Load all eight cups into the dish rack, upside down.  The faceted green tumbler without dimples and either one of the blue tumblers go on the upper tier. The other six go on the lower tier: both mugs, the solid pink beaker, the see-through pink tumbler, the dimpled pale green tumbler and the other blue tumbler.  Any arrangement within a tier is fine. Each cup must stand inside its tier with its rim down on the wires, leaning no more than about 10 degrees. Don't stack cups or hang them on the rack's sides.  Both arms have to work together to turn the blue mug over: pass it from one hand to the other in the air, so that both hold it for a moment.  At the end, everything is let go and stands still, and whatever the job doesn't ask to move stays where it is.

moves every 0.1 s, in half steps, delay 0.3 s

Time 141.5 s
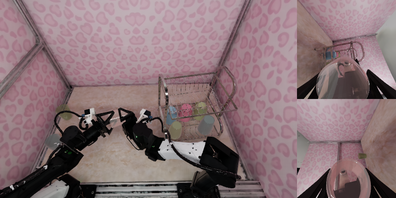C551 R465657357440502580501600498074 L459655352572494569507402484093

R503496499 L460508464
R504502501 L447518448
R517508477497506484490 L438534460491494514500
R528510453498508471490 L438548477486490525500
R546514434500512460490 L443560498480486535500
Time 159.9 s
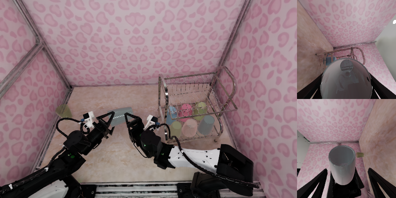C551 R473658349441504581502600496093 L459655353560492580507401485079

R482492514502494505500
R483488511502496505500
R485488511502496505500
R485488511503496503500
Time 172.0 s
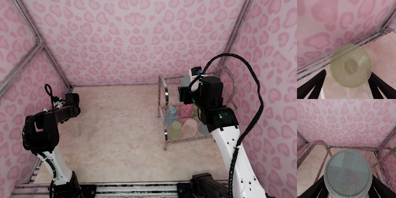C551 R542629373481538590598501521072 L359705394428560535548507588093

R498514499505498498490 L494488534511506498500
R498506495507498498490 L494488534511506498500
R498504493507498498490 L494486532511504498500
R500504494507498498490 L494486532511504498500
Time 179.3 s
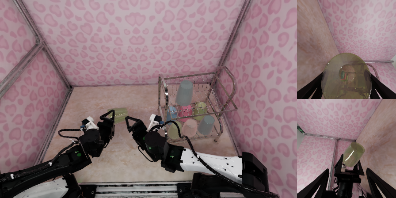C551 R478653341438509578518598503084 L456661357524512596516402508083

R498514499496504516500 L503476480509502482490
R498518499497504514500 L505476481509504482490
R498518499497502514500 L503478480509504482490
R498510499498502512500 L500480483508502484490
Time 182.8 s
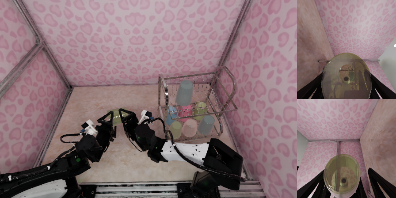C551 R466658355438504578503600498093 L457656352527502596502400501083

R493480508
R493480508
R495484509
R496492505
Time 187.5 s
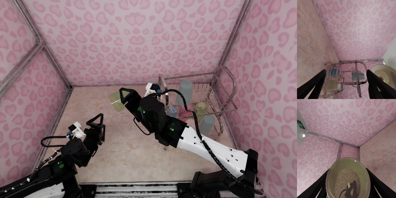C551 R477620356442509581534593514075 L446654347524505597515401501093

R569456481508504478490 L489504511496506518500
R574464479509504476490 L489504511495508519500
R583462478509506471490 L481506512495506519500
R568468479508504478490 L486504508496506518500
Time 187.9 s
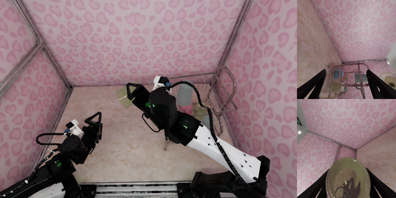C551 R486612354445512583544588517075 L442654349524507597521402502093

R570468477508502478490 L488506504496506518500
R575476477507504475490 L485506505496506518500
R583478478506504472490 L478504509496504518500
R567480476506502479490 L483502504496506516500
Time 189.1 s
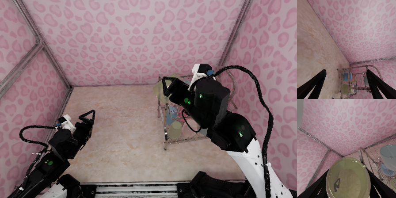C551 R522599349461518590573565519075 L432656353522516596538408506093

R566518499504506461490 L477502500497508520500
R553518501504504467490 L482502497496508518500
R550526504501502464490 L482500497496508518500
R551534511499502463490 L481498495496508518500
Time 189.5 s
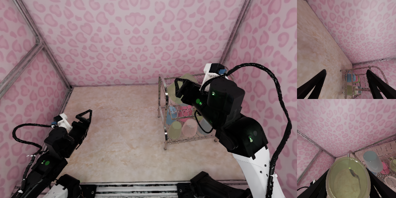C551 R534601350471521593583554513075 L427656354520518596544410507093

R548536514497504467490 L481498495498508516500
R548542514496502466490 L481498495498508516500
R548542514496500466490 L483498494496508516500
R556542515496504466490 L483498494496508516500
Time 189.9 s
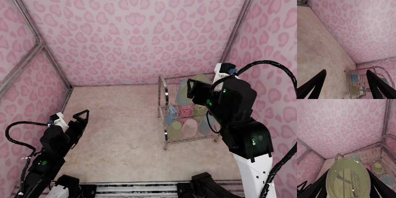C551 R547603352484524596592539506075 L422657354519521596550414509093

R559540514495502468490 L484494492499508515500
R551534513496500471490 L486496492498508512500
R547528511499498474490 L488496491498508510500
R530522511500496478490 L494494493498508510500
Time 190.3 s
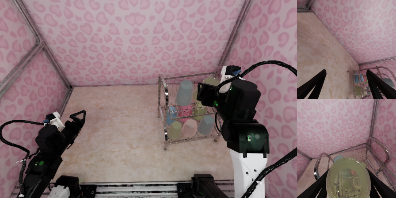C551 R558610354496530595597523497075 L418657354517524596555417510093

R522514510503494482490 L498494493499508508500
R519506507506496485490 L500494494500508506500
R521504508505496487490 L498494495500506506500
R517502506506496489490 L497492497500504504500
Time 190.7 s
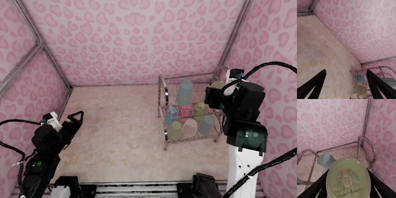C551 R568616355504535594599510492075 L415657353518526595559420511093

R511500506505496491490 L499490497502504505500
R508502507505496493490 L499490497
R508502507505496493490 L497490497
R511502506505498493490 L497490497
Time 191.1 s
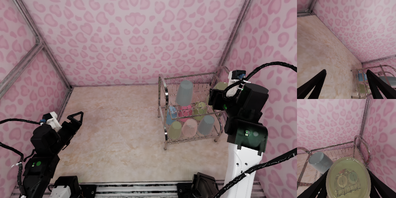C551 R572617355507535593599505491075 L414658353518527595560421511093

R510504508504498495490 L497492497
R504500508505496498490 L499492497
R499498508505496498490 L499492497
R495498507504496500490 L501492498
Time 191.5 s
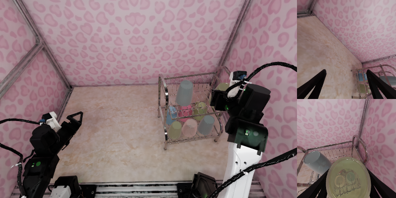C551 R574618355509536593599502490075 L414658352518526595561421510093

R495498507504496500490 L501492498
R495498507504496500490 L501492498
R495498507504496500490 L500496500
R496498505
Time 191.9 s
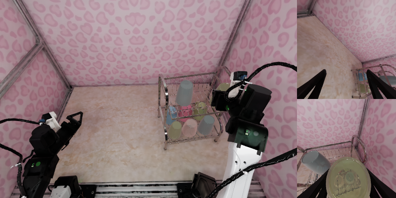C551 R575618355509536593599501490075 L414657352519526595561422509093

R497496503
R497496501
R498496499
hold
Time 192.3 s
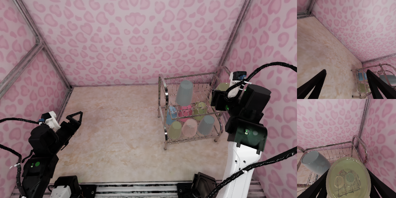C551 R575619356508535593600501491075 L414656352519526595562422509093

hold
hold
hold
R496506528
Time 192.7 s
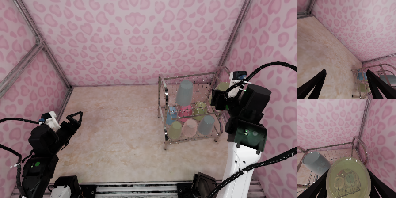C551 R575618356507533594600501492075 L414656352519526595562422509093

R491508559
R495510560
R501516571501506498490
R503520578501508498490
R491516580503508499490
R495524575504508500490
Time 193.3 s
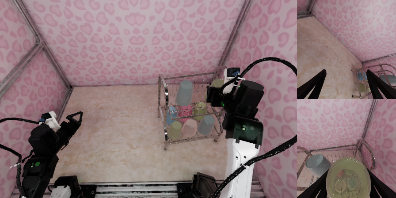C551 R571619362503533594600500496075 L414656352519526595562422509093

R504538568504510500490
R509544557503510499490
R508530546504510500490
R506522530506508500490
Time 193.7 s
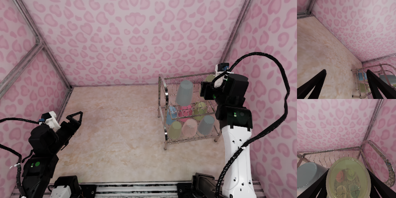C551 R568626375503535594600499497075 L414657352519526595562422509093

R506520517506508500490
R507522509504506500490
R505516504504506500490
R504506501506504500490
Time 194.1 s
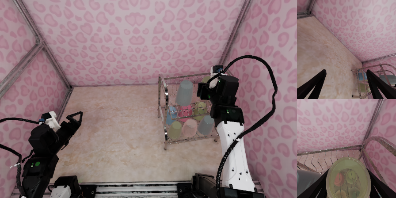C551 R569632380505535593600499495075 L414657352519526595562422509093

R504500500509504499490
R503498497508504501490
R503500497506504500490
R503500499506504500490
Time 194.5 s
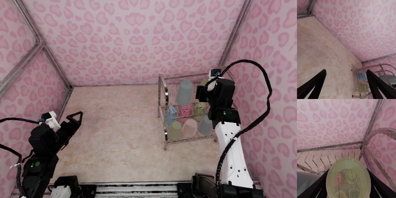C551 R569638381505536593600499495075 L414657352519526595562422509093

R504496500504504500490
R505494498
R503494497
R503494497
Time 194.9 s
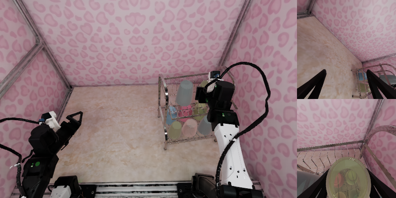C551 R569639381505535594600499495075 L414657352519526595562422509093

R503494497
R503494497
R503494497
R503494497
R501496498
hold
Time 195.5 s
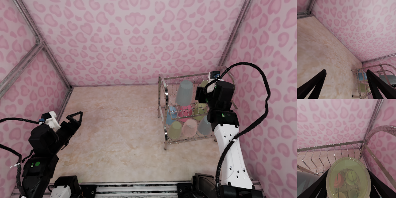C551 R569639381506534594600499494075 L414657352519526595562422509093

hold
hold
hold
R500500500500500500514
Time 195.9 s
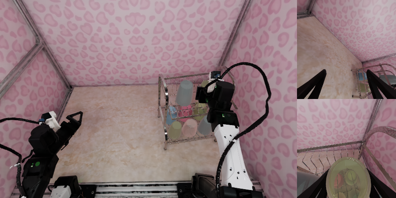C551 R569638381507534594600499493075 L414657352519526595562422509093

R500500500500500500513
R500500500500500500512
hold
R500506500
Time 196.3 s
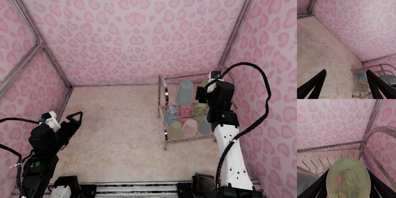C551 R569638381507533594600499493081 L414657352519526595562422509093

R500506500
R499486480
R498466461
R496462432
R494464412
R494482408
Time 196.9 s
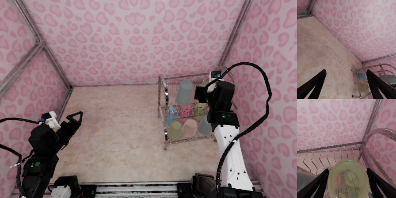C551 R569637380507533594600499493087 L414657352519526595562422509093

R493494410491500501500
R493504416486502503500
R493506416484502503500
R494506436486502503500
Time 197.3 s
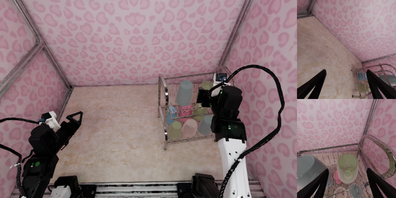C551 R568628368508527596600498492087 L414657352519526595562422509093

R495482428488504504500
R497464418486506503500
R497448407489506502500
R497454407487506501500
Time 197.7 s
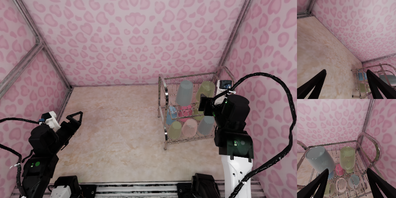C551 R567625355508528596600499492087 L414657352519526595562422509093

R498492437482504504500
R501520468480504503500
R503542493479502505500
R504538500482502504500
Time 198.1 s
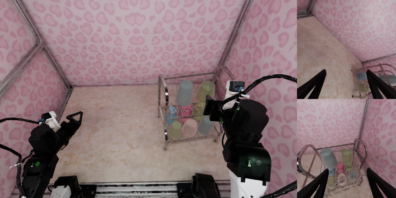C551 R565611341510524596599499490087 L414657352519526595562422509093

R503530503486502503500
R500526504489500502500
R500520504491500501500
R502514505493502502500
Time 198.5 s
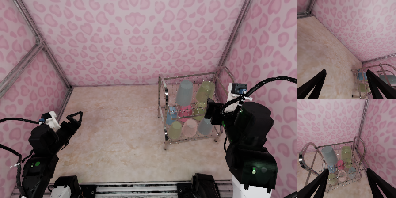C551 R565612338511529595599499489087 L414657352519526595562422509093

R502512507
R502506505
hold
hold
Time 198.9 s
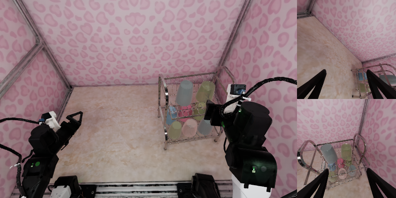C551 R566615338511532594599500488087 L414657352519526595562422509093

hold
hold
hold
hold
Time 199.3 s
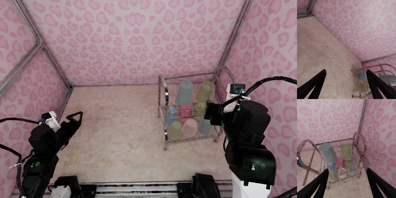C551 R566615339512534593599500488087 L414657352519526595562422509093

hold
hold
hold
hold
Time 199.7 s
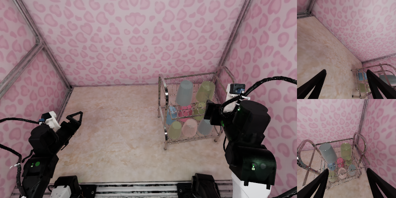C551 R566615339512534593599500488087 L414657352519526595562422509093

hold
hold
hold
hold
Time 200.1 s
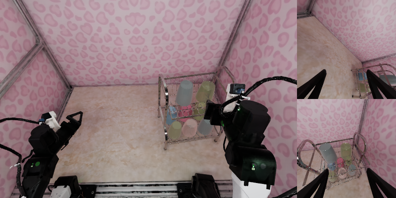C551 R566615339512534593599500488087 L414657352519526595562422509093

done
